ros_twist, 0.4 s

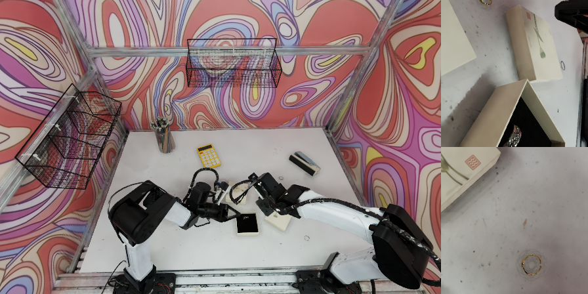R 273 -133 83, 53 1 -85, 52 -79 31, 17. L 228 -15 44, 2 -92 -39, -49 -35 80, 0. Camera -116 48 845, 66 0 -75, -2 -100 -1

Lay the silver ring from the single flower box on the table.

right_twist: {linear: {x: -0.056, y: 0.054, z: 0.004}, angular: {x: 0.27, y: 0.09, z: 1.28}}
right_gripper: {position: 0.018}
left_twist: {linear: {x: -0.001, y: 0.000, z: 0.000}, angular: {x: 0.00, y: 0.00, z: 0.00}}
left_gripper: {position: 0.000}
